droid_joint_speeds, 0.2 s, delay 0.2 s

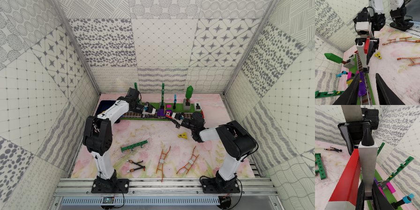R joints 24 103 39 61 -39 -28, 362 -29 174, 46 89 -5, 82 -40 42, 16. L joints -16 107 85 -43 64 95, 352 47 212, -8 -93 -37, -83 27 -49, 35. Camera -135 44 878, 64 0 -76, 0 -100 0

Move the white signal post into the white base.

[-0.14, -0.22, -0.21, -0.03, 0.30, 0.19, 1.00, -0.01, -0.01, -0.03, 0.04, -0.01, -0.03, 0.61]
